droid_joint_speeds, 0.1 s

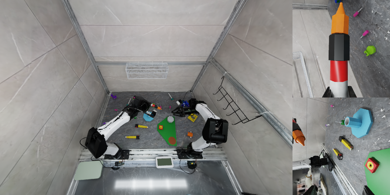R joints -7 93 68 -69 -64 -16, 290 -190 204, 8 90 -43, 17 -44 -88, 61. L joints -36 81 66 -16 7 96, 342 27 268, 61 -61 -51, -35 37 -86, 20. Camera -122 65 910, 65 -1 -76, -1 -100 0

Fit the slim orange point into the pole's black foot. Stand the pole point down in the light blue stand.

[0.02, -0.01, -0.01, 0.00, 0.03, 0.03, 0.36, -0.01, 0.00, 0.01, -0.01, 0.00, 0.00, 1.00]
